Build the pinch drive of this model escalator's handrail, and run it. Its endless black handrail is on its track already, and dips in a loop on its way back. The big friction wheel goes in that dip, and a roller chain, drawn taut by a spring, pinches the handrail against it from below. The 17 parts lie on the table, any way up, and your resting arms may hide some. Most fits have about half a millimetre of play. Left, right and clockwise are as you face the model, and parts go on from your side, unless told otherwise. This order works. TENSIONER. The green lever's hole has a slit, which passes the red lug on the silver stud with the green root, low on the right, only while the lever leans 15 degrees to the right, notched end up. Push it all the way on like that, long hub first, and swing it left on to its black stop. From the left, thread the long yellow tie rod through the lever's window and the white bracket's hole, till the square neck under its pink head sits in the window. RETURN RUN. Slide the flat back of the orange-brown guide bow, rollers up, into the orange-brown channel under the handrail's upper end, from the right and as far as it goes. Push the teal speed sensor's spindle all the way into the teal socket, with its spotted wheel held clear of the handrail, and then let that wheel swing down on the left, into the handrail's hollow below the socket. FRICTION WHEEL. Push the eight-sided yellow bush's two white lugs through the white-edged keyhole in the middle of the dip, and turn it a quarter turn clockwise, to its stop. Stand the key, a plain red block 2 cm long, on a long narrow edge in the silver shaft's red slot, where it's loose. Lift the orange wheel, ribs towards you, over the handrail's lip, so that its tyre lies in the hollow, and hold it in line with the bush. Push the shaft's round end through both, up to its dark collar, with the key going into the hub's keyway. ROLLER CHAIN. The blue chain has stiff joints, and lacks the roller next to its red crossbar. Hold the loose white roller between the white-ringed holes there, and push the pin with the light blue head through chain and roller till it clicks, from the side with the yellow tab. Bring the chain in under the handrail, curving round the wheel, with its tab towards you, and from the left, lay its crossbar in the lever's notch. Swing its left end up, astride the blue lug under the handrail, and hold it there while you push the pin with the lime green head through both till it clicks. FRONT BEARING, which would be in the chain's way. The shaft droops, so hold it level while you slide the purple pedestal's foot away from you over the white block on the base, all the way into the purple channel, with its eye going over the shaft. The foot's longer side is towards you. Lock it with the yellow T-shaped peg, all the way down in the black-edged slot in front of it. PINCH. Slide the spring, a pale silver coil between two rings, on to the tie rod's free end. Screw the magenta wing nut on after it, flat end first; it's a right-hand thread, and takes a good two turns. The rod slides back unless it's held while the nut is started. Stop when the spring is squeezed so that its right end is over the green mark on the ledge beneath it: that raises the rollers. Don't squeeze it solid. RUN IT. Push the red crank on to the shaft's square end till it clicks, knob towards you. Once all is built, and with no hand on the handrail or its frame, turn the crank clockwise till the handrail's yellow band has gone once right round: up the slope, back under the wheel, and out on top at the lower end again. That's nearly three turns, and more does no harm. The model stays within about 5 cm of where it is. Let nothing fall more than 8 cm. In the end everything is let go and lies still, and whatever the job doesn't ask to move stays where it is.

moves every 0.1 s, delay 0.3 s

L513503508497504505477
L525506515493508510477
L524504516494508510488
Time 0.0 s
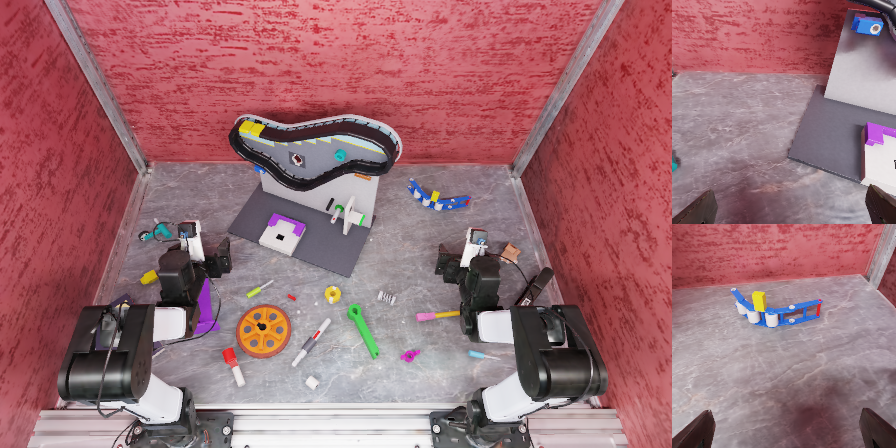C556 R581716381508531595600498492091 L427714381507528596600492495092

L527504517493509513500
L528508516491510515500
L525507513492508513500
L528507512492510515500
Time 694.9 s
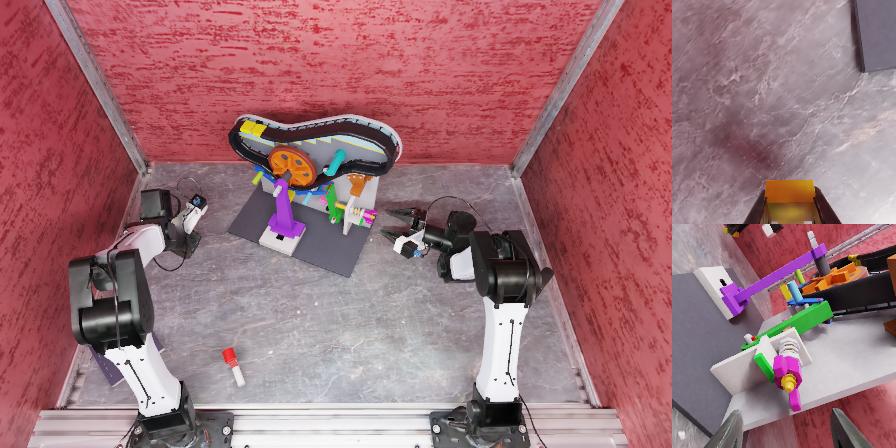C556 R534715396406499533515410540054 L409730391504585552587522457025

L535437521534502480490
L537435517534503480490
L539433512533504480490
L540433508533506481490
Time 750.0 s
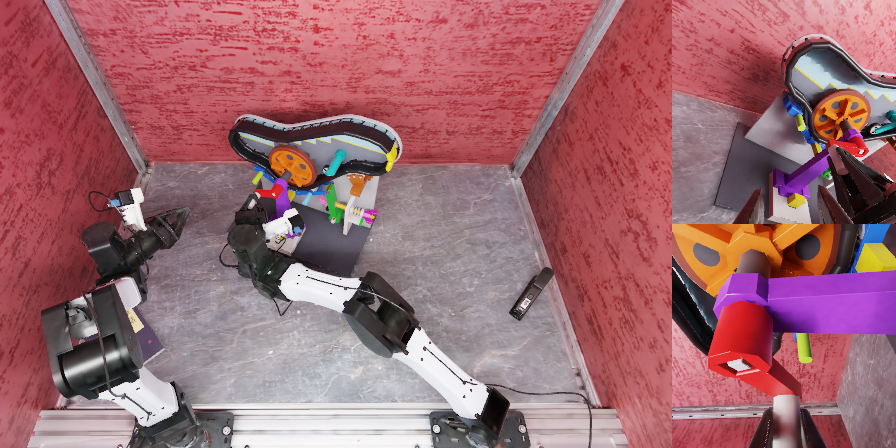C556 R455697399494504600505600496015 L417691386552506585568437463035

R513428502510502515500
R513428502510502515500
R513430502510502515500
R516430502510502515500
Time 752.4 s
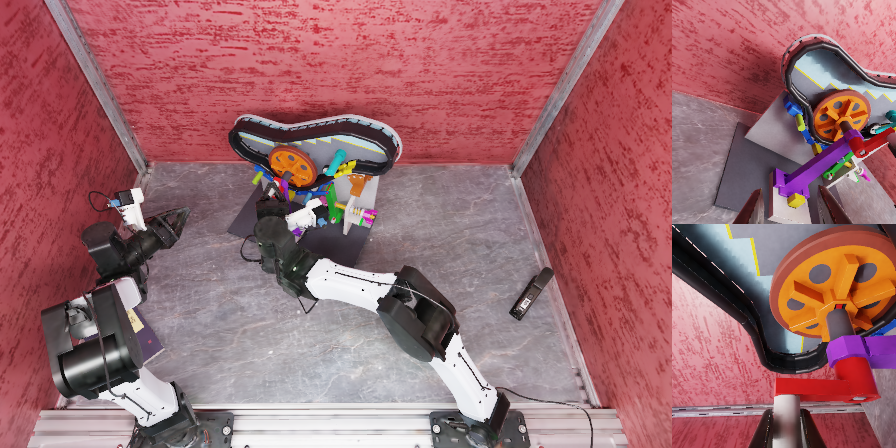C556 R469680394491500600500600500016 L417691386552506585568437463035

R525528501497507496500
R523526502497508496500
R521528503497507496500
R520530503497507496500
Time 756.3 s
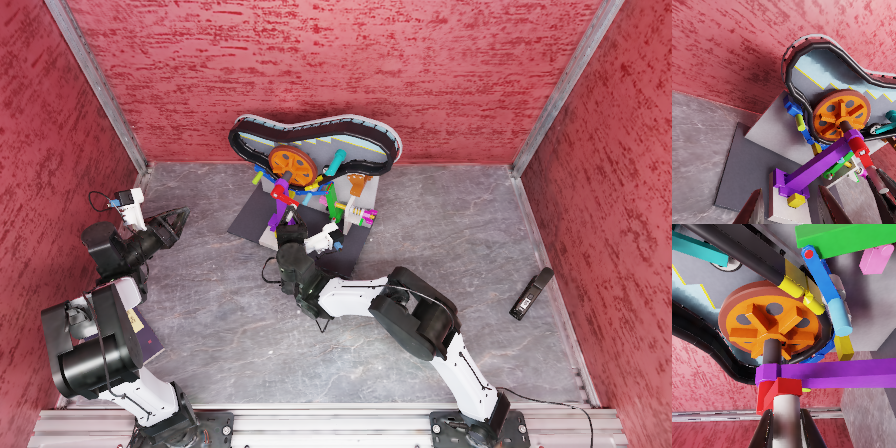C556 R478696391493499600499600501016 L417691386552506585568437463035

R482535500496497495500
R481530500497497495500
R479528500497497496500
R477527501497496496500
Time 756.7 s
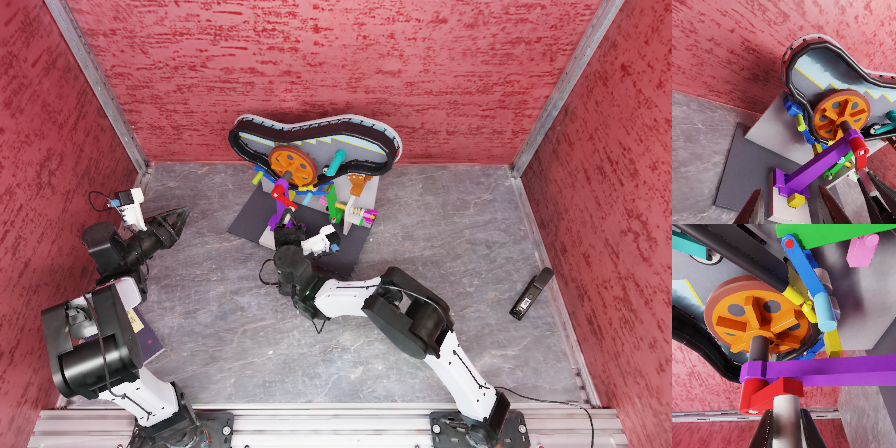C556 R476700391494499600499600501016 L417691386552506585568437463035

R475525502497494496500
R473522502498494496500
R473517501498494497500
R471514502499494498500
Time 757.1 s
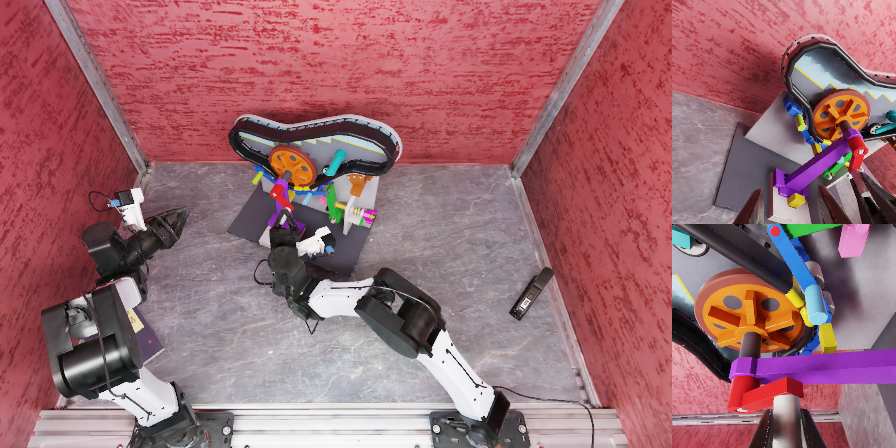C556 R473702392496499600498600501016 L417691386552506585568437463035

R470510502499493498500
R468506503499491499500
R467502503500490500500
R467497503501490501500
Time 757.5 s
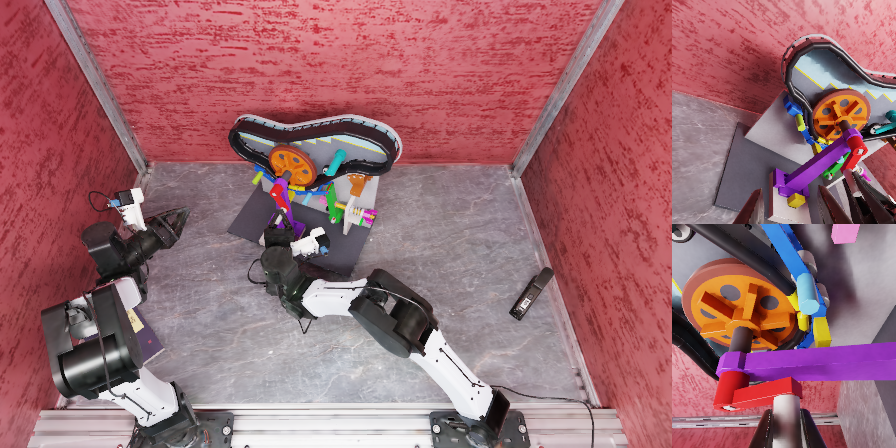C556 R471703393498499600499600501016 L417691386552506585568437463035

R467492503502490502500
R467487503502490503500
R467483504503490504500
R467478504504490505500
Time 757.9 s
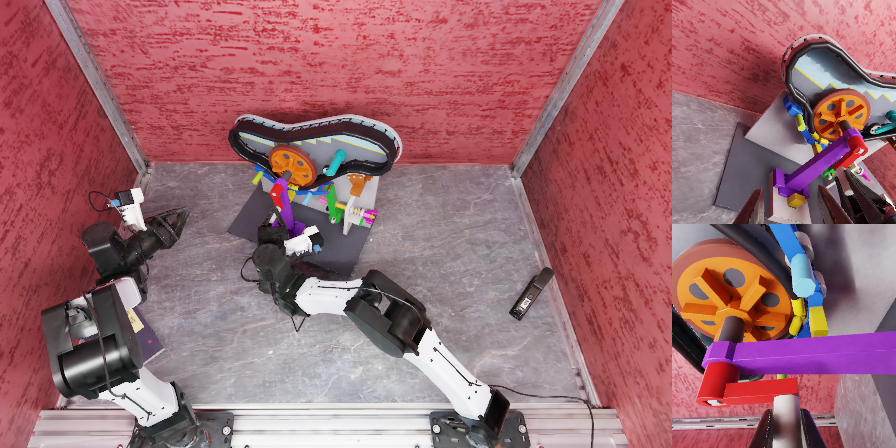C556 R467704395499500600500600500016 L417691386552506585568437463035

R469473503504491506500
R471469502505491507500
R472465502505491508500
R473460503506491510500
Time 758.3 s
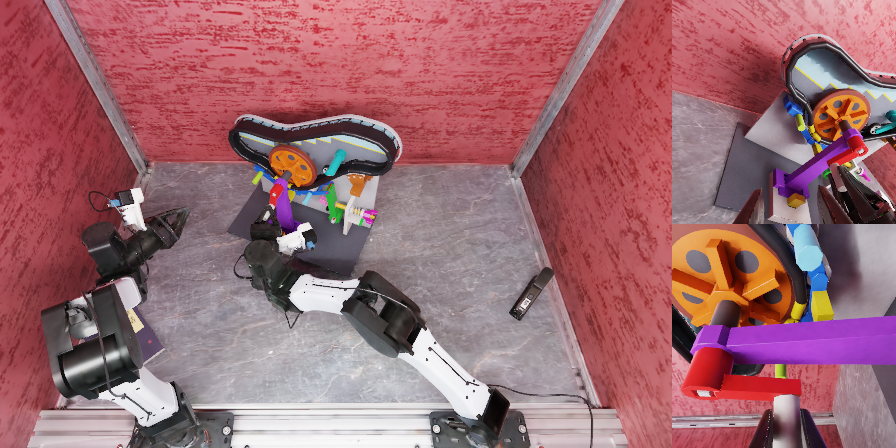C556 R463704396499501600502600499016 L417691386552506585568437463035

R474454503507491511500
R476450503508491512500
R481450503508493512500
R484446504509493513500
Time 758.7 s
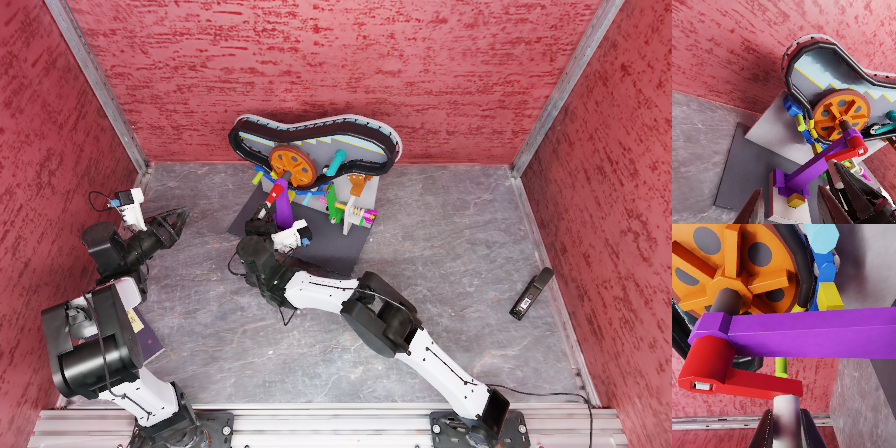C556 R460702398499503600504600497016 L417691386552506585568437463035

R486442504509494514500
R488439504510494515500
R492439503510496514500
R497440503509498514500
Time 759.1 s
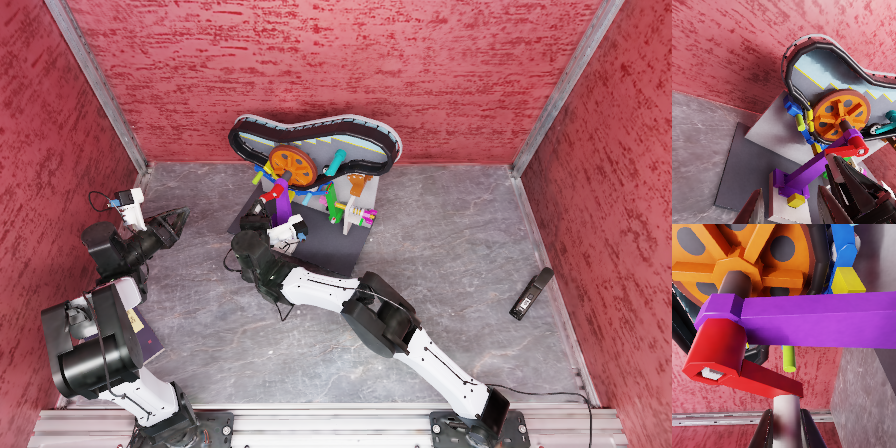C556 R458700399497504600506600496016 L417691386552506585568437463035

R499437503510498514500
R501433503510498515500
R504430502511499516500
R506426502511499516500
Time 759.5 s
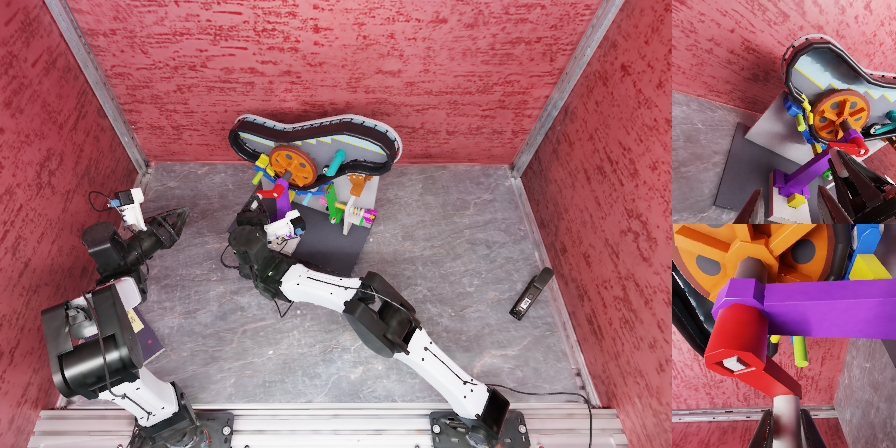C556 R456698399496504600506600496016 L417691386552506585568437463035

R506426502511499516500
R506427502511499516500
R506427502511499516500
R506427502511499516500
R506426502511499516500
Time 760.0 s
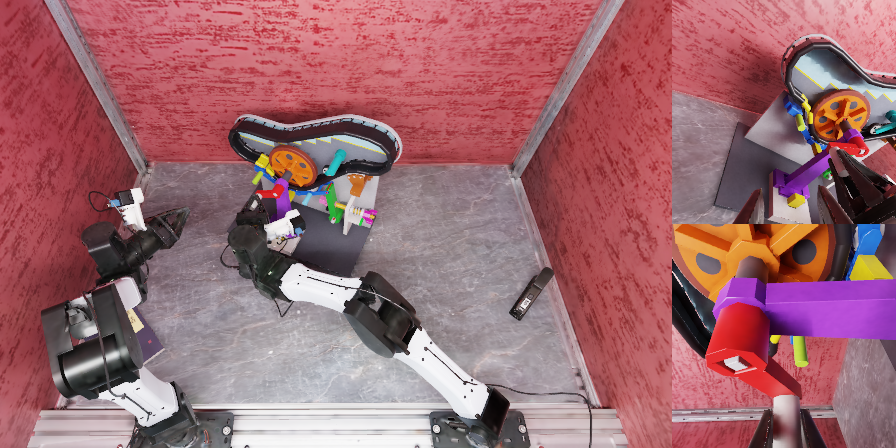C556 R456697399496505600507600495016 L417691386552506585568437463035

R506426502511499516500
R505428502511499516500
R509427501511500516500
R513428500510502516500
R518434500509503514500
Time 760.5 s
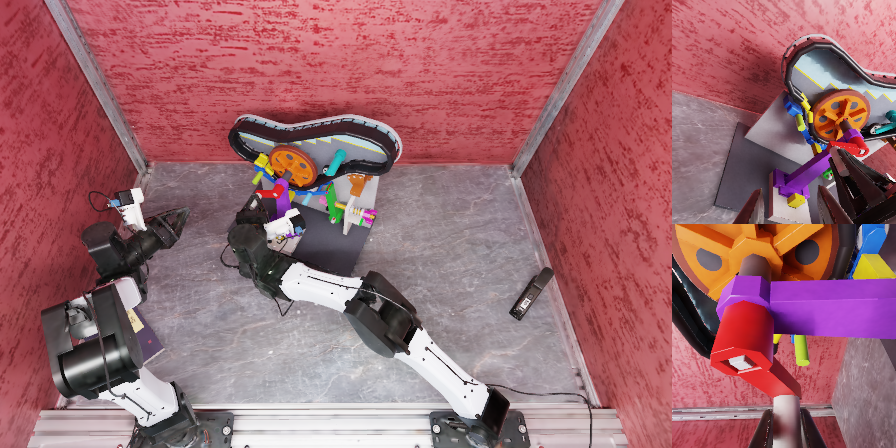C556 R456697399494505600507600495016 L417691386552506585568437463035

R522439499508505513500
R524452499507505510500
R520472499505503507500
R516478500505501506500
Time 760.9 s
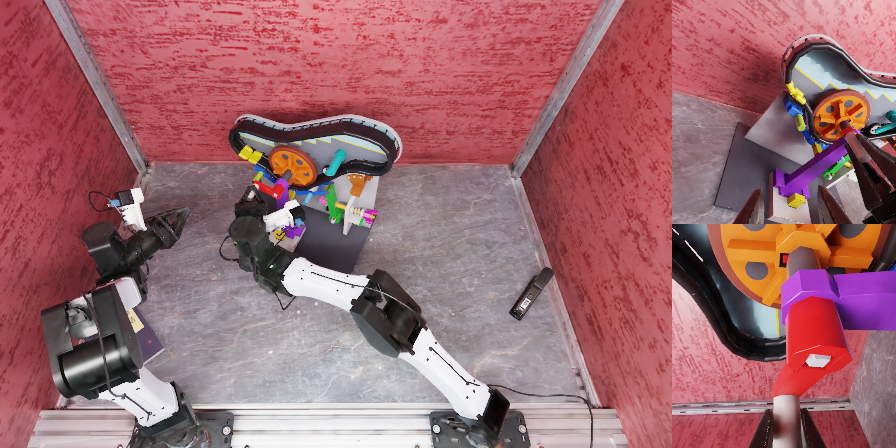C556 R457686399493501600501600499016 L417691386552506585568437463035

R516479500504502506500
R515481501504502505500
R516482501504502505500
R517484501504502505500
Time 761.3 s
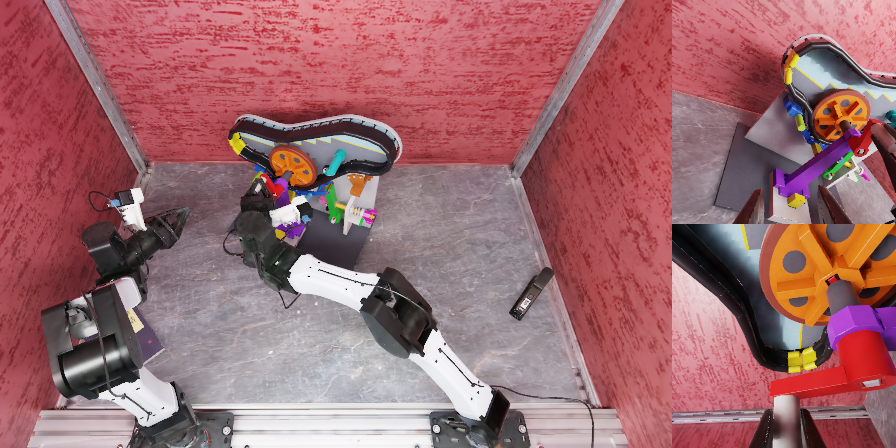C556 R461681398495500600500600500016 L417691386552506585568437463035

R518485501503503504500
R515486502503503504500
R511487504503502505500
R510487504504502505500
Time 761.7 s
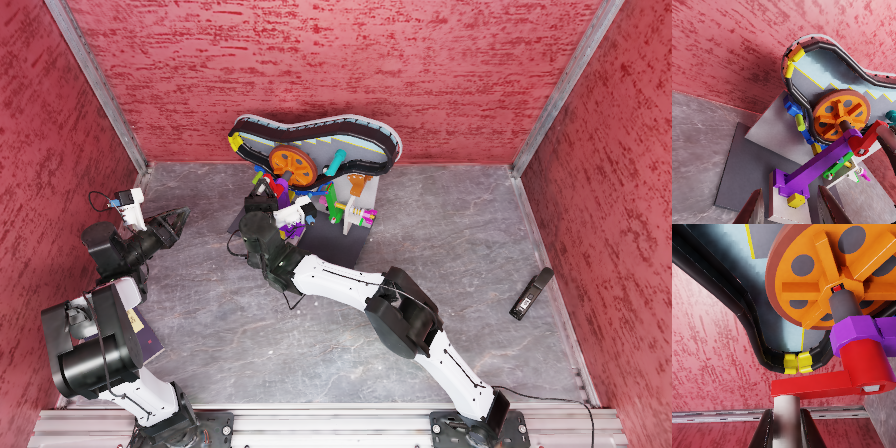C556 R463680397495500600500600500016 L417691386552506585568437463035

R510487504504502505500
R509487504504502505500
R509487505503502504500
R509488505503502504500
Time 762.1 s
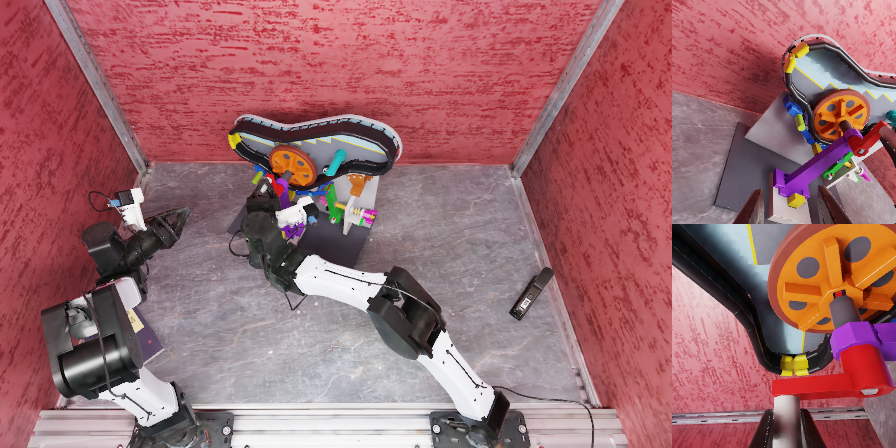C556 R464679396495500600500600500016 L417691386552506585568437463035

R508488504503502504500
R508488504503502504500
R510488504503502504500
R511489504503502503500
R514490503503502503500
R516491502502502503500
R518494501502503502500
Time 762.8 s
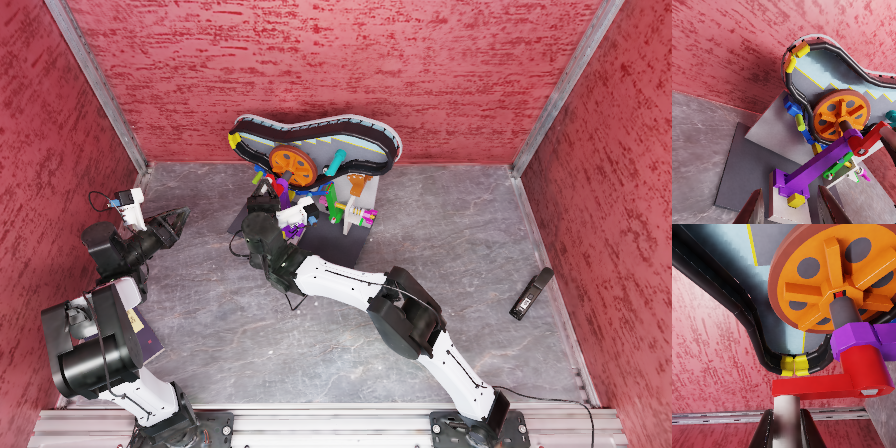C556 R464679396495500600499600500016 L417691386552506585568437463035

R520497501501503501500
R521501500501503501500
R522504500501504500500
R521508500500504500500
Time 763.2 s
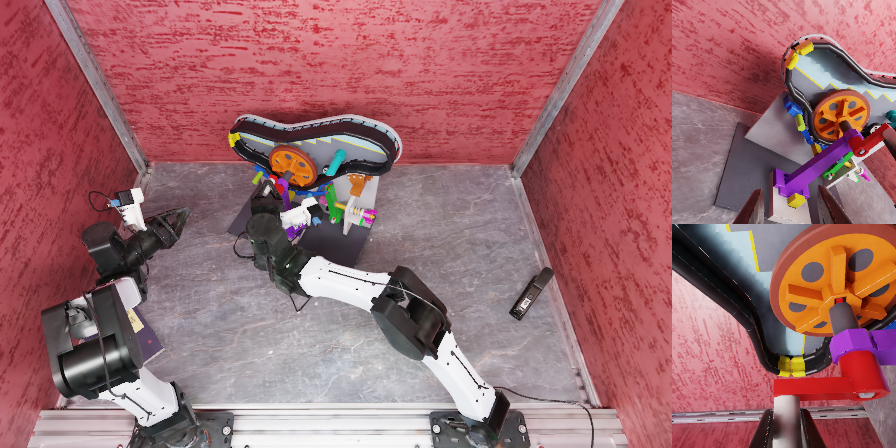C556 R466679395494500600499600500016 L417691386552506585568437463035

R519511501500504499500
R519515500499503498500
R520519500499504497500
R519522500498504497500
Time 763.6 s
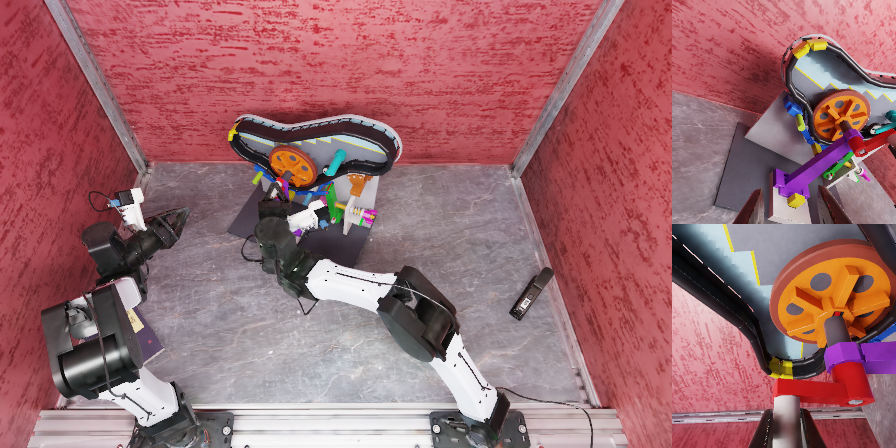C556 R470680394494500600499600500016 L417691386552506585568437463035

R517525500498503496500
R516527500498503496500
R516531500497503495500
R515534500496504494500
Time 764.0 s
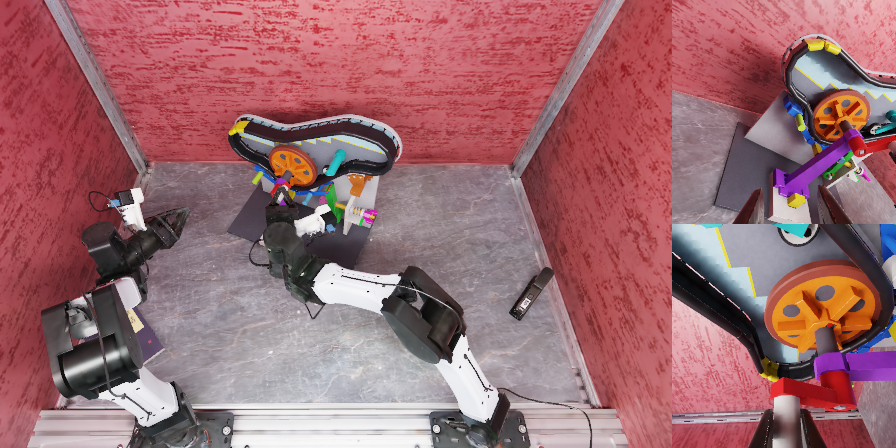C556 R474682393494500600499600500016 L417691386552506585568437463035

R515538499495504493500
R514542499495504492500
R511544498495503492500
R507544498495502493500
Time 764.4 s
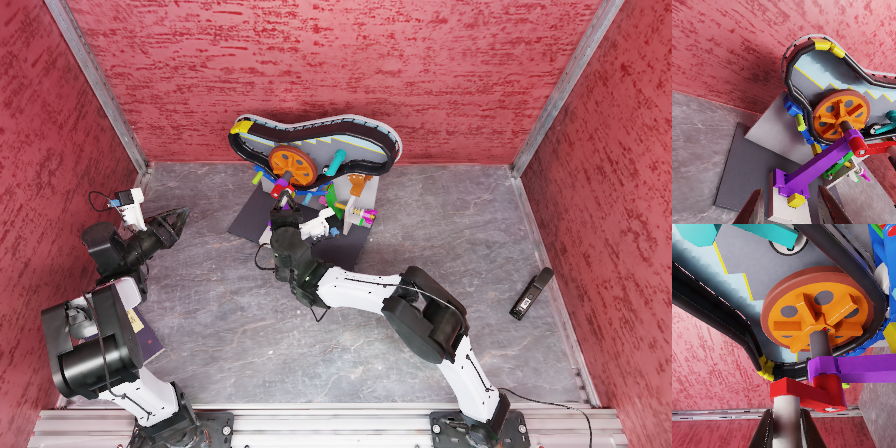C556 R476684392493499600498600501016 L417691386552506585568437463035

R505547497494502492500
R504550497494502492500
R503554497494502491500
R501558497493502491500
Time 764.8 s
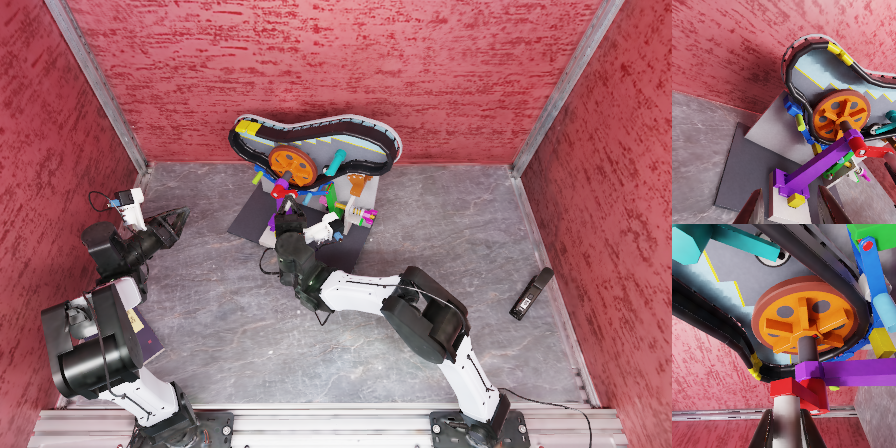C556 R477687391492498600498600502016 L417691386552506585568437463035

R500562497493502490500
R497565497493502489500
R495569497492501488500
R493571498491501487500
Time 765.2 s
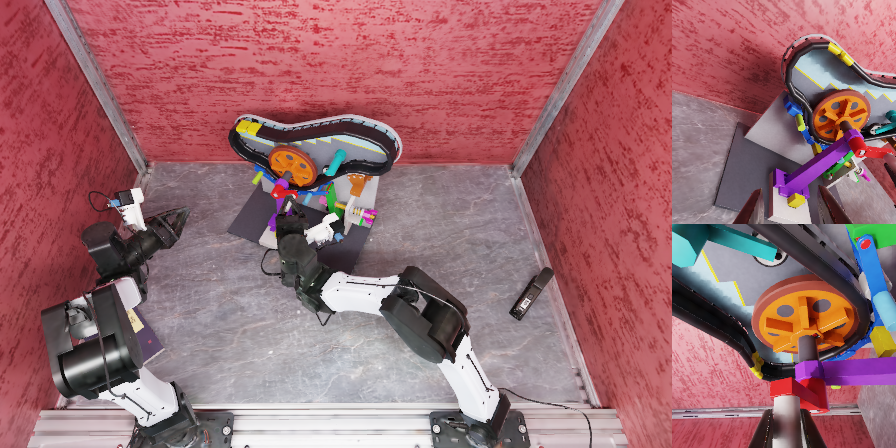C556 R478687391491497600496600503016 L417691386552506585568437463035

R493571498490501486500
R490573498490500485500
R490573498489500484500
R490572498489499483500
